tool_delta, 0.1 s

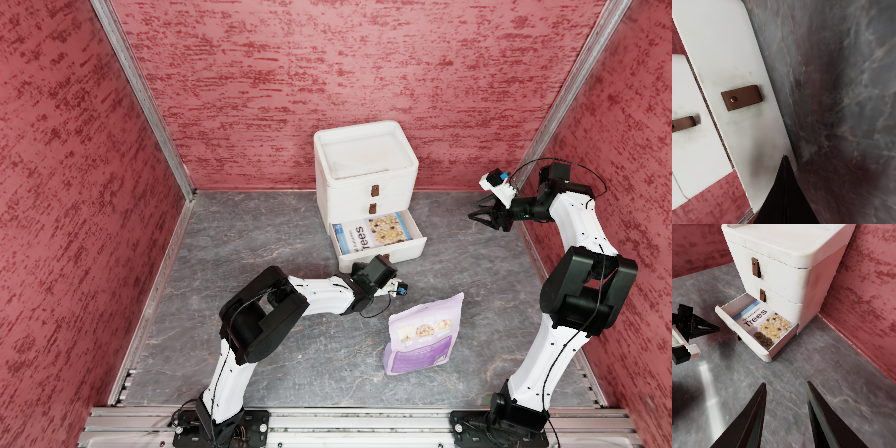R 380 667 598, -69 57 45, 54 -1 84, 42. L 86 832 499, 12 68 72, -13 73 -67, 0. Camera 879, 1 77 64, 100 -1 0

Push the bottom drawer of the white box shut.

R500500500500500500500 L506483501512505500500
